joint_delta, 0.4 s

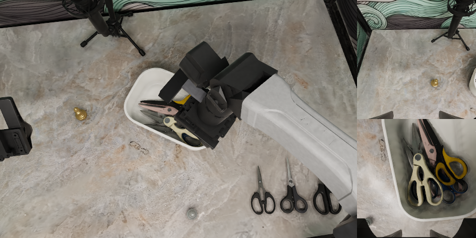R joints 32 112 100 -69 -9 -13, 302 -95 113, 5 22 -97, 72 -68 -11, 45. L joints -1 72 70 -40 -1 0, 336 302 215, 74 1 -67, 0 -100 -1, 74. Camera 139 6 735, 33 -5 -94, -14 -99 0

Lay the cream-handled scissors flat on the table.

R525609657418538439499
